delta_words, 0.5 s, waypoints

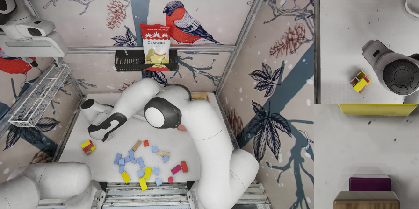R -346 812 452, 0 100 -1, -70 1 71, 30. L -414 302 456, 0 100 -3, 100 0 -1, 78. Camera 881, 0 76 65, 100 0 0

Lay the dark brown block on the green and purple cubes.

R left 3 down 15 away 1 tipaway 1 close 6 L near 1 tipaway 0 close 1
